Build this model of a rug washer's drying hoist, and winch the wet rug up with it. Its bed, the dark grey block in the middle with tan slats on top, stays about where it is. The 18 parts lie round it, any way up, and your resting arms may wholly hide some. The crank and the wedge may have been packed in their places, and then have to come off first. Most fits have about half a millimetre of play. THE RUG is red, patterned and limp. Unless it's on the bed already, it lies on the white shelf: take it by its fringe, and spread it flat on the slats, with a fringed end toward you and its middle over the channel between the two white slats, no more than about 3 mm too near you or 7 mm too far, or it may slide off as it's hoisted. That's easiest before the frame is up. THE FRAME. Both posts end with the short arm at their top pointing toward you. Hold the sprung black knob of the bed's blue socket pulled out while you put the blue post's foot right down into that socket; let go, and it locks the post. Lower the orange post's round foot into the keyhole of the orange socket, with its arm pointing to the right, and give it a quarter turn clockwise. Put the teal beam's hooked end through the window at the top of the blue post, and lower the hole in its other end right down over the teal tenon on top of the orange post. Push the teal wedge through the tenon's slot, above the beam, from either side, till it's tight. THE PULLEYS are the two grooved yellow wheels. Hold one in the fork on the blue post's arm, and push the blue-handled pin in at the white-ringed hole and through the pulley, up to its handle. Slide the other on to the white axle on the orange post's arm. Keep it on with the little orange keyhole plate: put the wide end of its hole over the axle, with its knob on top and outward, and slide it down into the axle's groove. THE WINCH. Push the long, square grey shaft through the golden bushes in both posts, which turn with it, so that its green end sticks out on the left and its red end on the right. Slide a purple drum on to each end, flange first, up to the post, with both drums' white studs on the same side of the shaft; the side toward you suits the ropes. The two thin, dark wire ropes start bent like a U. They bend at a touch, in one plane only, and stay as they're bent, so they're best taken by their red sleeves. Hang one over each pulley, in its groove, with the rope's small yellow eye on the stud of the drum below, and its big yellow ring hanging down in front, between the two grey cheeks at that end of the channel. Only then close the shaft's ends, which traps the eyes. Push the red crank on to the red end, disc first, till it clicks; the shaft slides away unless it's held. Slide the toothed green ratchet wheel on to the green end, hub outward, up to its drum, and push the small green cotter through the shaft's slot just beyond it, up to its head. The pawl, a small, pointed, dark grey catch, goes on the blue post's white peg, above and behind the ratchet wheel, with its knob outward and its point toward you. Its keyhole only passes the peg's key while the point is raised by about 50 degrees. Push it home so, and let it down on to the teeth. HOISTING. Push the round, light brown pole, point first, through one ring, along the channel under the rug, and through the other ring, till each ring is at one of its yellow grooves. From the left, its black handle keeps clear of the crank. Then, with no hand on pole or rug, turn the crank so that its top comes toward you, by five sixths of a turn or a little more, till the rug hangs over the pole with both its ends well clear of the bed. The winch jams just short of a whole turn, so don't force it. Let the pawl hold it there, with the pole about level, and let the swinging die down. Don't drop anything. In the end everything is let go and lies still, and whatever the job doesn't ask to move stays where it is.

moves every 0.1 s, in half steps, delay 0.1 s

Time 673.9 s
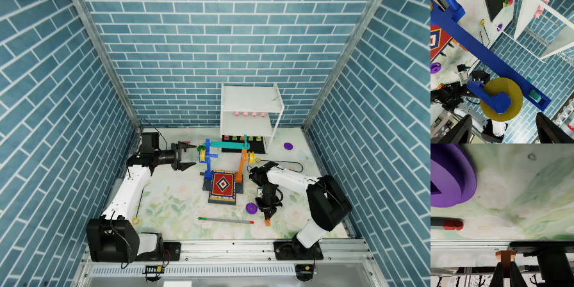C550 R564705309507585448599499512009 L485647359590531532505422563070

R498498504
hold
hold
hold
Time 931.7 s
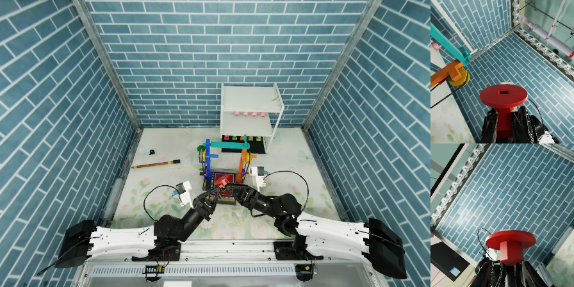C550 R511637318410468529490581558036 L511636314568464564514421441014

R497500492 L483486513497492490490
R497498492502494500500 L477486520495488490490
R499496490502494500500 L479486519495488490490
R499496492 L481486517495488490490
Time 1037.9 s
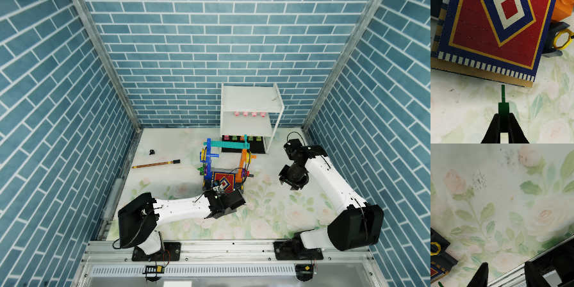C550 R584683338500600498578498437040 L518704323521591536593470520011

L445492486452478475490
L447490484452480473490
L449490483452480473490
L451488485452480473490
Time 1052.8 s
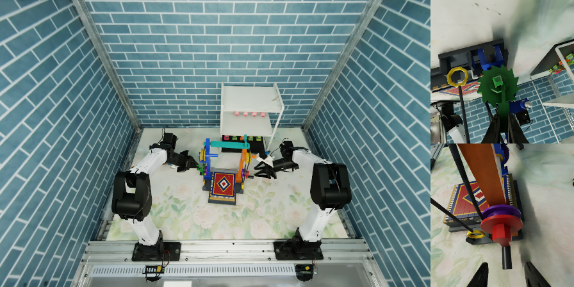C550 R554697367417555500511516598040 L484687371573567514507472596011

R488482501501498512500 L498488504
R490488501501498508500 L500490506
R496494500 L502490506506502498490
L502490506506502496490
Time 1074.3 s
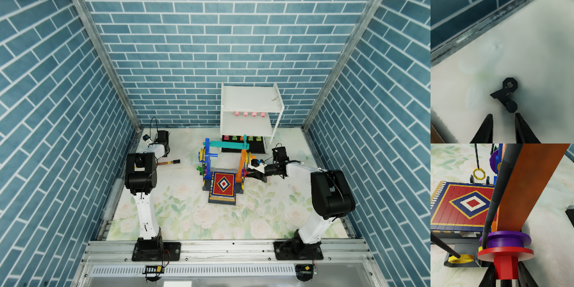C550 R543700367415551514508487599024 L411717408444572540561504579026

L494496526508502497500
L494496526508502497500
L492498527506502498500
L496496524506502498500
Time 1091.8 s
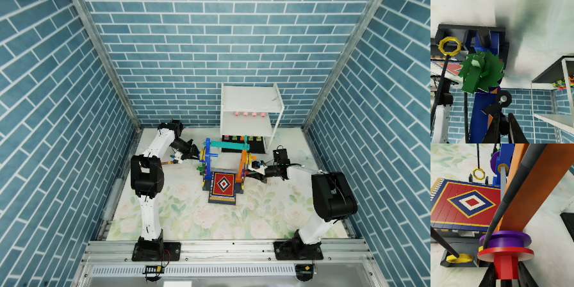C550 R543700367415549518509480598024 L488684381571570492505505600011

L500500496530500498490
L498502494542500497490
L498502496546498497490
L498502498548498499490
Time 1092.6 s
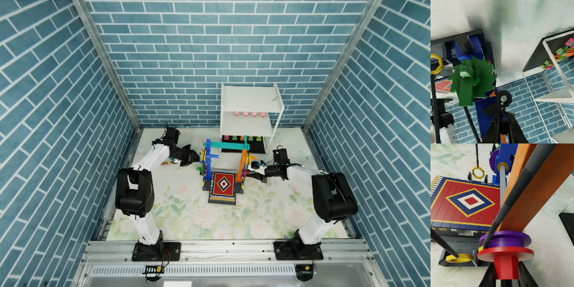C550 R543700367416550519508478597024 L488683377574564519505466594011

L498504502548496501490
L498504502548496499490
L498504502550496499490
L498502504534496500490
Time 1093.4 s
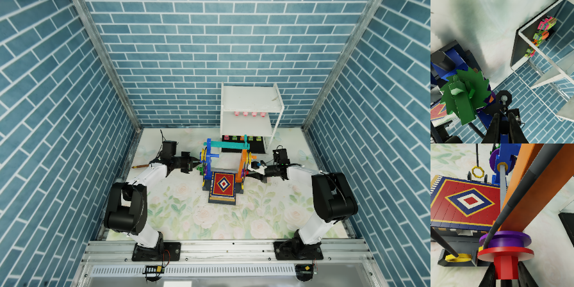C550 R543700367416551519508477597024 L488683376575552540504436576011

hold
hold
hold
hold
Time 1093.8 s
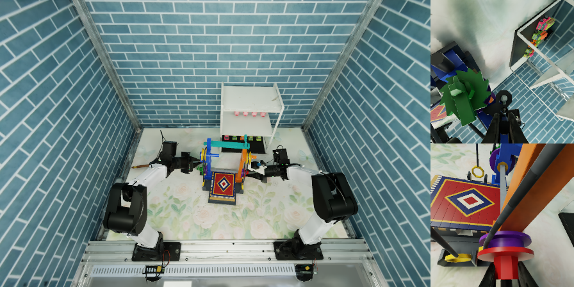C550 R543700367416551519508477597024 L488683376575552542503435576011

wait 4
L496500502
L496498502
L496498502498500500514
L498498502498500500510
L498498502500500500508
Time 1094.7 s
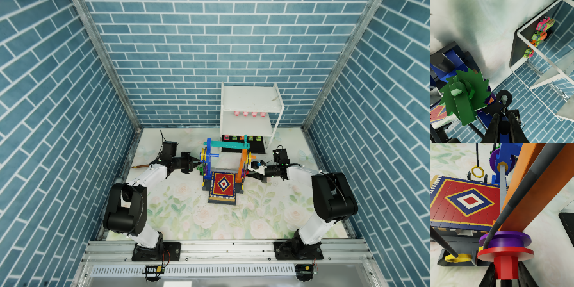C550 R543700367416551519508477597024 L488684375575552541503435576017

L498494506
L496494506
L496494506
L478482497
L461470489502498500500
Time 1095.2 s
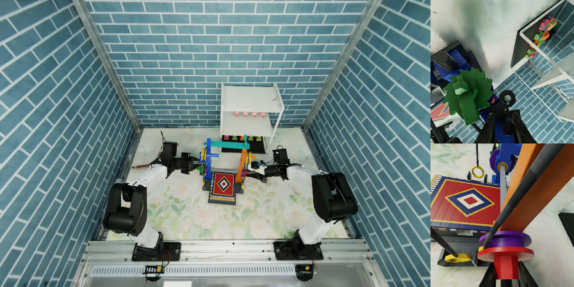C550 R543700367416551519508477597024 L488684375575553541503436577021

L449474489496496506500
L448478495493494513500
L453496509483492521500
L451514519478488528500
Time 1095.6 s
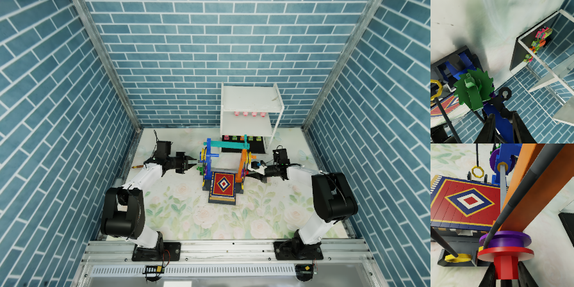C550 R543700367416551519508477597024 L481681375571556542502439579021

L446534528470484532500
L440552526464482534500
L437558522460480537508
L435552520462480539508
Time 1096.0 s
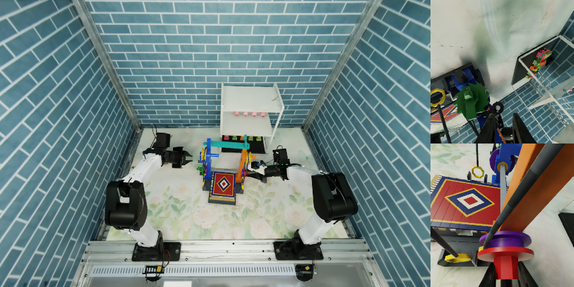C550 R543700367416551519508477597024 L475684381560570539503449586022

L435550520462480539505
L433550521462478539500
L431552519461476539500
L431552515461476539500
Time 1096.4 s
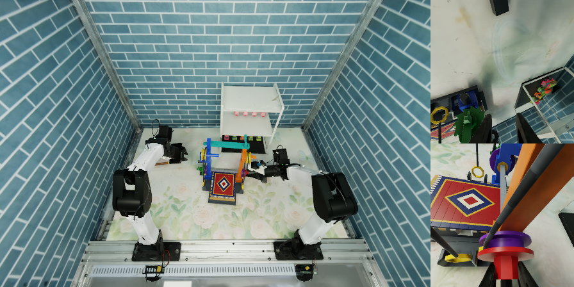C550 R543700367416551519508477597024 L468690387543584533503463593028

L431550513459474539500
L431550511458474537500
L432548509458474537500
L438544500462478533500
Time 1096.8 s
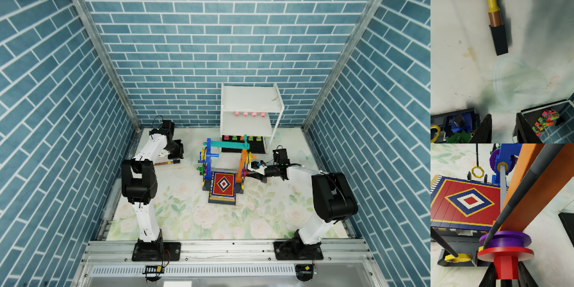C550 R543700367416551519508477597024 L460697394526594523498476597028

L443538494466480528500
L457530483471486522500
L461526483475486518500
L465524484477488518500
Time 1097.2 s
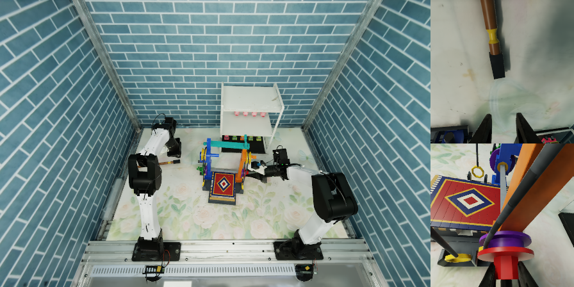C550 R543700367416551519508477597024 L454701397514598515493486599028

L465524490479488515500
L467526492479490515500
L467526488479490515500
L467526488477490516500
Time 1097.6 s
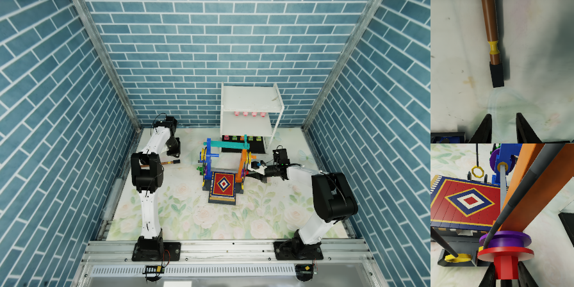C550 R543700367416551519508477597024 L452703398508599510489490599028

L469522486479490513500
L473520484483492511500
L476518478485494509500
L481516479486494507500
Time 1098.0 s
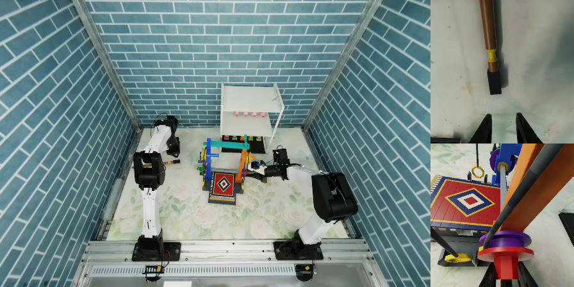C550 R543700367416551519508478597024 L450704399504600507487494599028

L483516481486496507500
L483516481486496505500
L483514483488496505500
L485514487490496505500
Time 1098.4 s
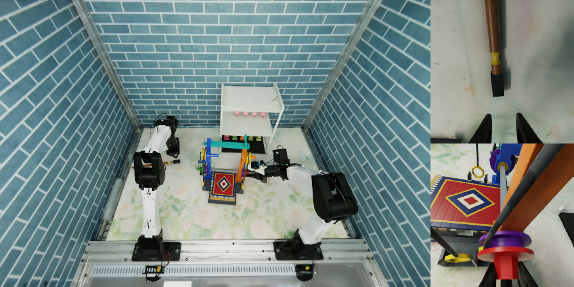C550 R543700367416551519508478597024 L449705398503600505486496599028

L491508491492498503500
L498504494
hold
hold
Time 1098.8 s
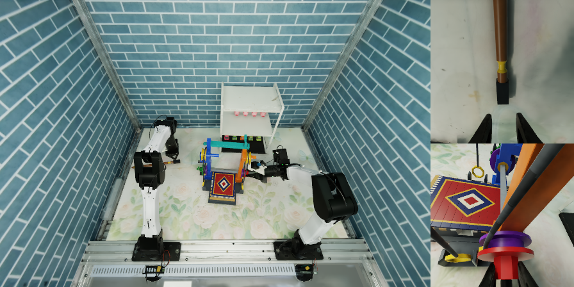C550 R543700367416551519508478597024 L447706397501600501485500599028

hold
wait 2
L500512502502500500505
L498526502502498500505
L496540502
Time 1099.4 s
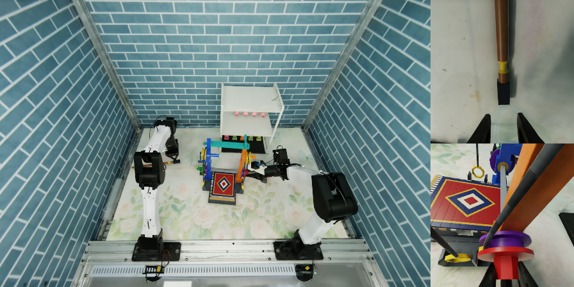C550 R543700367416551519508478597024 L447707397501600500485500599031

L496540504
L497536510506500500500
L499530512506500500500
L499522510506500500500
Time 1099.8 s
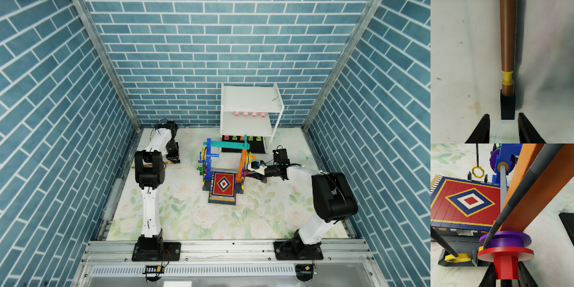C550 R543700367416551519508478597024 L447713396501600499484501599032

L499522508
L498524506
L498524506
L498524506
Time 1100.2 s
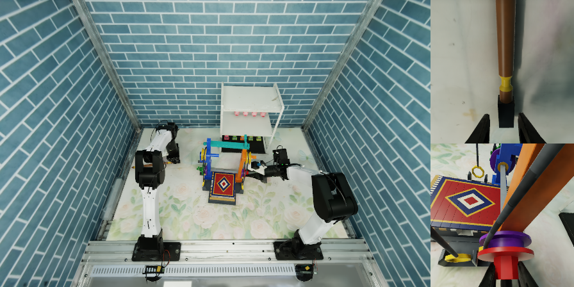C550 R543700367416551519508478597024 L447715396501600500484500599032

L500524504
L500520502
L500516502
L498514502
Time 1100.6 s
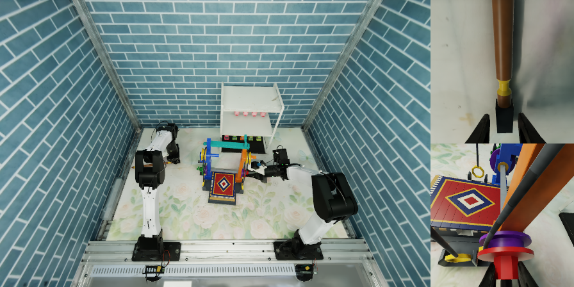C550 R543700367416551519508478597024 L447717397501600501484499599032

L500514500
L500512500
L500508500
L500504502
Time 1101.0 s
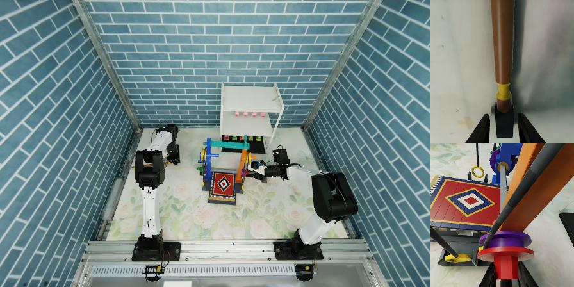C550 R543700367416551519508478597024 L447718397501600501484499599032

hold
hold
hold
hold
L500498500500500500468
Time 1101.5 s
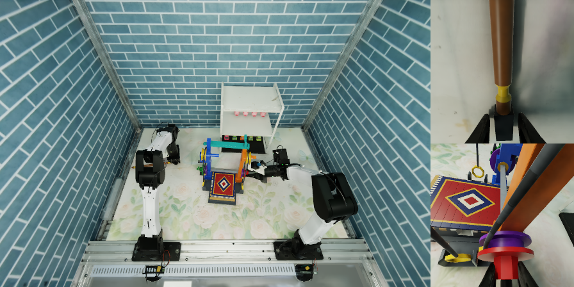C550 R543700367416551519508478597024 L447719397501600501484499599032

L500498500500500500468
L500498500500500500483
L500498500500500500483
L500498500500500500483
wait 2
L500484500
L500470500
L500444500
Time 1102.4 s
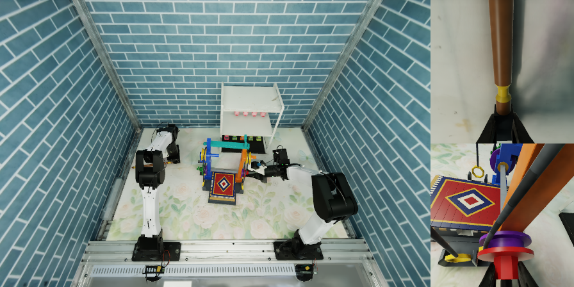C550 R543700367416551519508478597024 L447718397501600501484499599018

L500424500
L500438496
L499460490
L499480484
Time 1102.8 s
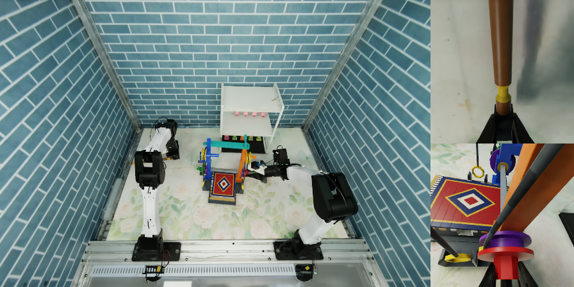C550 R543700367416551519508478597024 L447711399501600503484498599018

L499482490
L500484494
L500482498
L500484500
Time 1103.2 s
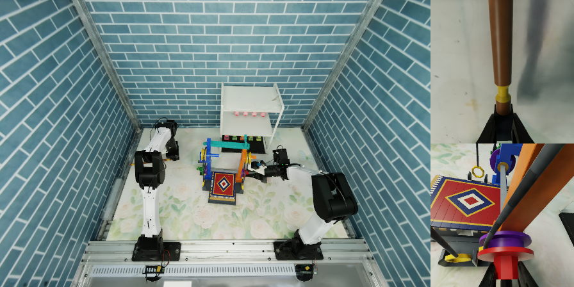C550 R543700367416551519508478597024 L447711397501600500484500599018

L500484502
L500484502
L500486504
L500488502
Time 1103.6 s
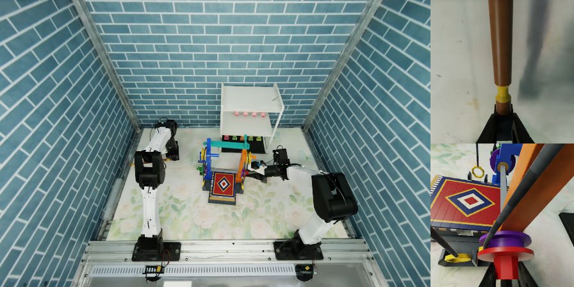C550 R543700367416551519508478597024 L447710396501600499484501599018

L500488502
L500488502
L500490502
L500494502
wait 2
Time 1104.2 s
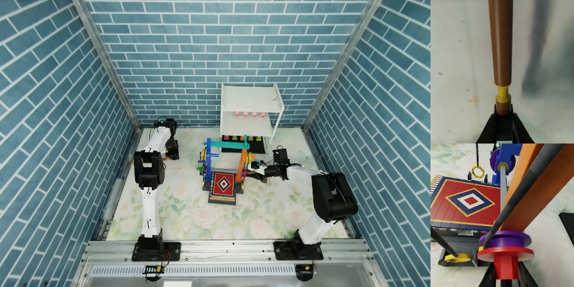C550 R543700367416551519508478597024 L447709397501600501484499599018

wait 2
L496502496504516500490
L489502491506530500490
L485502487510544499490
L483502491512552499490
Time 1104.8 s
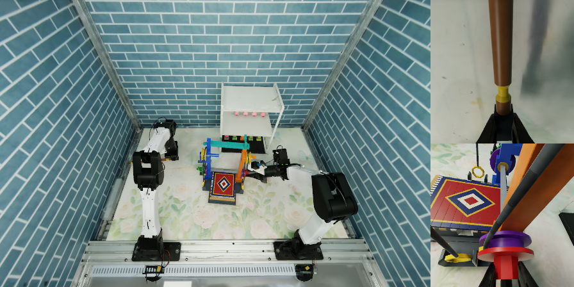C550 R543700367416551519508478597024 L446709395501600501491499600018

L486504497514556499490
L488506499516560499490
L490508499516560501490
L488508499516560501490
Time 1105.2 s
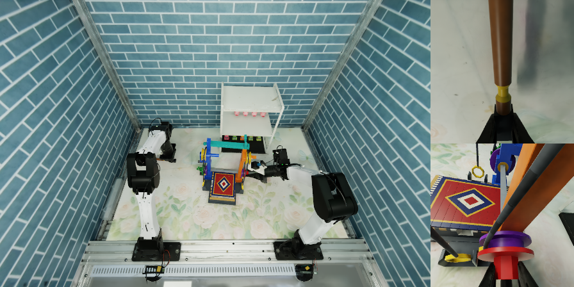C550 R543700367416551519508478597024 L444708391503600505515494599018

L488506503518560503490
L488506505518560503490
L488506503518562505490
L488504505520562505490
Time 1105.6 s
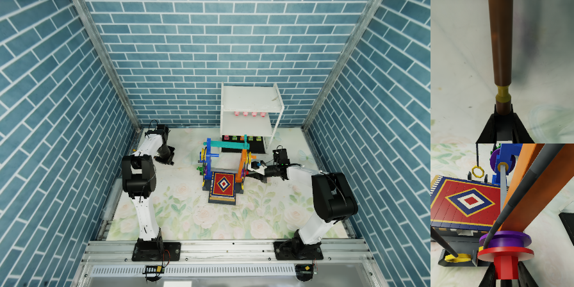C550 R543700367416551519508478597024 L442708387504600509540490591018

L486504505520562507490
L486502507520560507490
L486504507521560509490
L489504509523560509490
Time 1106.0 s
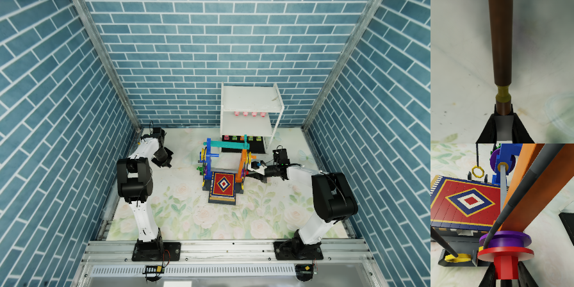C550 R543700367416551519508478597024 L439709383505599513563486577018

L488504507523560511490
L489502511523560511490
L487500513525560510490
L487500513525560512490
